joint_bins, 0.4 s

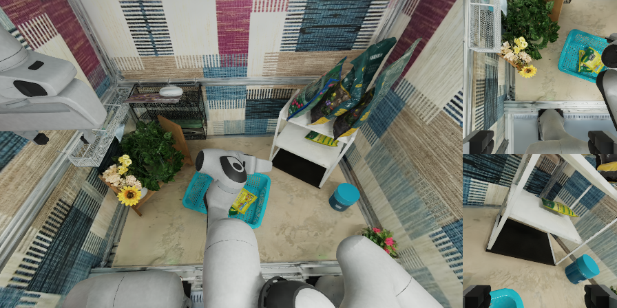R joints -60 -62 97 -126 6 120 103, 442 -66 242, 32 -78 -54, -58 -61 54, 77. L joints 2 -46 6 -114 5 69 54, 239 373 623, 0 0 -100, -1 -100 0, 78. Camera -32 55 889, 63 -1 -77, -3 -100 -2

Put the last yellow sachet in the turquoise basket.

128 103 124 101 133 165 159 254 128 128 128 128 128 128 128 255
